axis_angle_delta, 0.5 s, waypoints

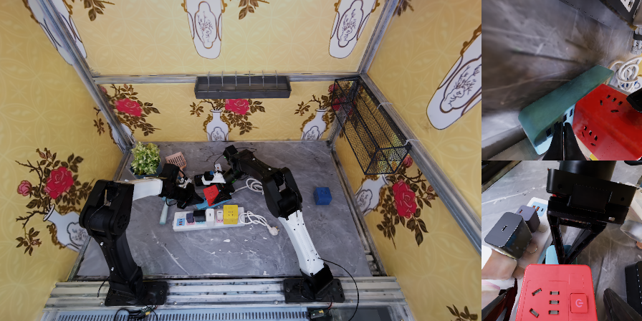R 364 64 80, -31 73 -61, 92 39 -1, 87. L 349 120 43, 10 -69 -72, 30 -67 68, 0. Camera -134 -62 882, 65 0 -76, -1 -100 -1

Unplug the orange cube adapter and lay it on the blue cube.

right position: -0.2 0.1 -0.7; rotation: -0.99 0.04 0.11 0.7; gripper: 8.8
left position: -0.6 0.2 -1.4; rotation: 0.87 0.34 -0.35 1.9
